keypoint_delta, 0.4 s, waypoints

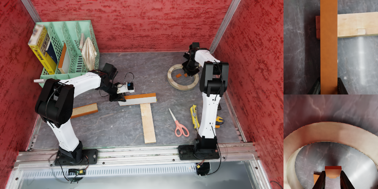R 315 818 683, 1 98 22, 55 18 -81, 20. L -92 775 462, 53 85 2, 4 -1 -100, 22. Camera 848, 1 85 53, 100 -1 0

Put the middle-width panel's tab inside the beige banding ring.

R502498500503501496498499503 L500500500499500522501499478
